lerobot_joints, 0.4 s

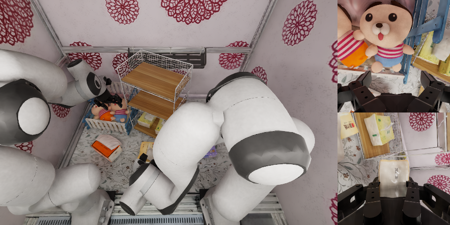R joints 39 5 47 -155 -61 100 35, 210 -53 155, 82 -43 -39, 27 -32 91, 35. L joints 16 -8 -18 -144 -24 140 -28, 473 264 208, 11 -22 -97, 0 -98 22, 85. Camera -140 -48 878, 65 -2 -76, -2 -100 1
{"right_j1.pos": 39.2, "right_j2.pos": 5.2, "right_j3.pos": 47.4, "right_j4.pos": -154.8, "right_j5.pos": -61.4, "right_j6.pos": 100.1, "right_j7.pos": 35.5, "right_grip.pos": 41, "left_j1.pos": 16.4, "left_j2.pos": -8.4, "left_j3.pos": -17.6, "left_j4.pos": -144.1, "left_j5.pos": -24.3, "left_j6.pos": 139.9, "left_j7.pos": -28.3, "left_grip.pos": 100}

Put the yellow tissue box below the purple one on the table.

{"right_j1.pos": 39.2, "right_j2.pos": 26.3, "right_j3.pos": 38.6, "right_j4.pos": -147.6, "right_j5.pos": -70.8, "right_j6.pos": 96.1, "right_j7.pos": 49.6, "right_grip.pos": 0, "left_j1.pos": 16.4, "left_j2.pos": -8.4, "left_j3.pos": -17.6, "left_j4.pos": -144.1, "left_j5.pos": -24.3, "left_j6.pos": 139.9, "left_j7.pos": -28.3, "left_grip.pos": 100}
